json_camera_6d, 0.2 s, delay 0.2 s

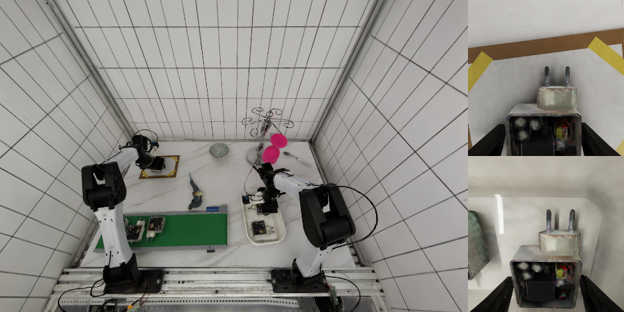R 142 237 809, -10 66 74, -10 -75 66, 73. L -436 59 971, 4 33 94, 100 6 -7, 73. Camera 800, 0 -65 -76
{"right": {"position": [0.142, 0.237, 0.809], "rotation": [-0.990, 0.014, -0.142, -0.104, -0.747, 0.656], "gripper": 0.073}, "left": {"position": [-0.436, 0.059, 0.971], "rotation": [0.081, -0.943, 0.322, 0.996, 0.062, -0.067], "gripper": 0.073}}

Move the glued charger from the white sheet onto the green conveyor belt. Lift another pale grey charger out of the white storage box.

{"right": {"position": [0.140, 0.239, 0.811], "rotation": [-0.989, 0.015, -0.144, -0.106, -0.748, 0.655], "gripper": 0.066}, "left": {"position": [-0.435, 0.061, 0.971], "rotation": [0.078, -0.941, 0.330, 0.996, 0.059, -0.066], "gripper": 0.067}}
